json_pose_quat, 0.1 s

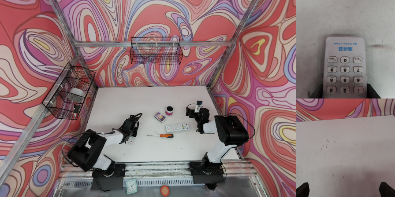R 415 -310 77, 93 1 -37, -2 -100 -7, 89. L 277 176 15, 58 -10 -81, -18 -98 -1, 50. Camera -141 57 891, 64 -1 -77, -2 -100 -1
{"right": {"position": [0.415, -0.310, 0.077], "rotation": [0.024, -0.828, 0.029, -0.559], "gripper": 0.089}, "left": {"position": [0.277, 0.176, 0.015], "rotation": [0.024, 0.946, -0.090, 0.309], "gripper": 0.050}}

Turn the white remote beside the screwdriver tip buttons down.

{"right": {"position": [0.415, -0.307, 0.078], "rotation": [0.030, -0.827, 0.030, -0.561]}, "left": {"position": [0.279, 0.175, 0.017], "rotation": [0.026, 0.945, -0.089, 0.313], "gripper": 0.009}}
